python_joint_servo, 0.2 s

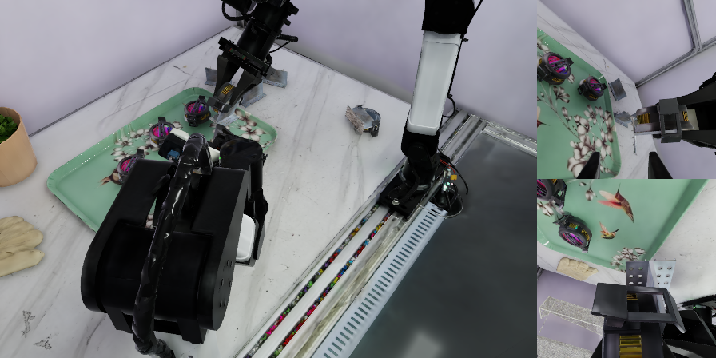R joints 17 96 83 -55 -38 98, 325 -87 189, 9 67 -74, -94 -19 -28, 28. L joints -59 95 29 58 -30 -56, 280 -12 163, 86 -49 -10, -22 -55 80, 29. Camera -127 331 648, 43 -51 -75, -76 -65 1
right.servo_j([0.288, 1.682, 1.442, -0.958, -0.659, 1.708])
right.gripper.move(0.028)
left.servo_j([-1.027, 1.650, 0.509, 1.020, -0.523, -0.980])
left.gripper.move(0.029)

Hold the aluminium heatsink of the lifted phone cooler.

right.servo_j([0.291, 1.712, 1.498, -0.890, -0.708, 1.743])
right.gripper.move(0.000)
left.servo_j([-1.032, 1.673, 0.538, 1.032, -0.542, -0.983])
left.gripper.move(0.030)
